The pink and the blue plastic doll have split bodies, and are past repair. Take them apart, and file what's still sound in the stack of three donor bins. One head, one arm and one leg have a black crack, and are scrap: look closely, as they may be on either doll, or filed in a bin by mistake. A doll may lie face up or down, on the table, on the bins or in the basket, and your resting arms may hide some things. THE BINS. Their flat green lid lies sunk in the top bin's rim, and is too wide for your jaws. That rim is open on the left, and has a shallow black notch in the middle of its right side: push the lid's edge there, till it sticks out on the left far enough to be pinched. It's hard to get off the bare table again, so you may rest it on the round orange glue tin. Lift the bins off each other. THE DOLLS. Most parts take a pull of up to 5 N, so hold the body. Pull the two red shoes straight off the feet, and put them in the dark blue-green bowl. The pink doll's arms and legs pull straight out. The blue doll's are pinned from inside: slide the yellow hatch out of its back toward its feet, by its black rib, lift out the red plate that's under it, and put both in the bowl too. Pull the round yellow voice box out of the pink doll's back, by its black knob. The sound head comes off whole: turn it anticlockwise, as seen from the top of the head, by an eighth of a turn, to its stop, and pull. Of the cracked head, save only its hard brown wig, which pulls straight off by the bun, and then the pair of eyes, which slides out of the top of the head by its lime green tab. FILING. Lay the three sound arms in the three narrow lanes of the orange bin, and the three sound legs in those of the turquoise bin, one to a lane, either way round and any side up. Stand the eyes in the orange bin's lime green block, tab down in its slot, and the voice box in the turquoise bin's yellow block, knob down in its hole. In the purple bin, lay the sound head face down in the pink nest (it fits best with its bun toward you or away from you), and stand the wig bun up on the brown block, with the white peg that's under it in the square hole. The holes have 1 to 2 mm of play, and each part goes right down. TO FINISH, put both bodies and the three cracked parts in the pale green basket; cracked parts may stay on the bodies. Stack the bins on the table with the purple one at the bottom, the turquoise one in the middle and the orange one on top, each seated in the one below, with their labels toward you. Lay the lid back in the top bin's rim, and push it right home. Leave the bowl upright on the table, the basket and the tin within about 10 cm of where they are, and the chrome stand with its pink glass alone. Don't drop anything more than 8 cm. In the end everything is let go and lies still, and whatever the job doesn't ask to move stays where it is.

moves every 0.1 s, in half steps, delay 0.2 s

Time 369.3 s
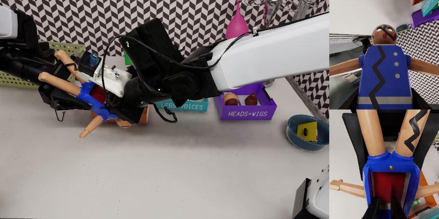C541 R470588351431560541526467591017 L465585353594529481529468590060

R485496513
R485496513
R487494513
R490494510 L504498496
R494494506 L504496496
L502496498
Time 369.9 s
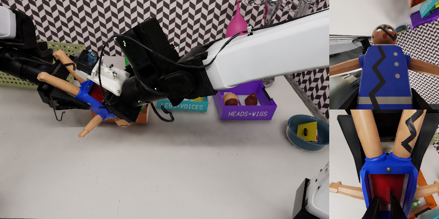C541 R468588353431559542528467590017 L464585354594530481528467590060

hold
R504500498
R504500498
R504502498
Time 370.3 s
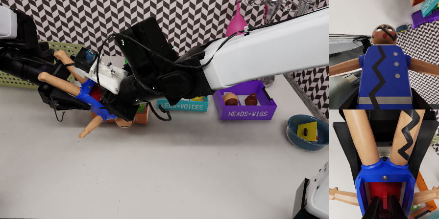C541 R468587353431558543528467590017 L464585353594530481529468590060

hold
R504502498
hold
hold
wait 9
